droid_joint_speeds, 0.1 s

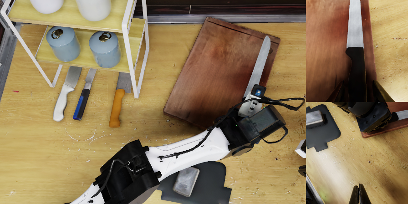R joints -43 67 47 -75 -35 -97, 177 -331 127, 34 47 -81, 79 -61 -2, 0. L joints -64 149 129 -32 -27 -32, 353 -228 46, 65 -28 -71, -39 -92 1, 41. Camera -3 -5 855, 44 5 -90, 3 -100 -4

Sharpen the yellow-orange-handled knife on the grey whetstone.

[0.00, 0.00, 0.00, 0.00, 0.00, 0.00, 1.00, -0.03, -0.25, 0.02, -0.31, -0.01, -0.02, 0.52]
